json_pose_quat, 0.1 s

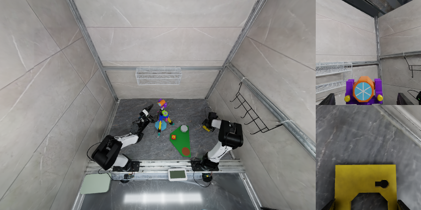R 350 -461 17, 34 -36 -87, -72 -69 0, 71. L 299 77 371, 57 -63 53, -71 -70 -6, 71. Camera -122 65 910, 65 -1 -76, -1 -100 0
{"right": {"position": [0.350, -0.461, 0.017], "rotation": [0.101, 0.888, -0.381, 0.235], "gripper": 0.071}, "left": {"position": [0.299, 0.077, 0.371], "rotation": [0.325, 0.434, -0.213, 0.813], "gripper": 0.071}}

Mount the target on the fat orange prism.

{"right": {"position": [0.351, -0.451, 0.062], "rotation": [0.078, 0.889, -0.383, 0.240], "gripper": 0.031}, "left": {"position": [0.270, 0.053, 0.355], "rotation": [0.256, 0.470, -0.256, 0.805], "gripper": 0.095}}
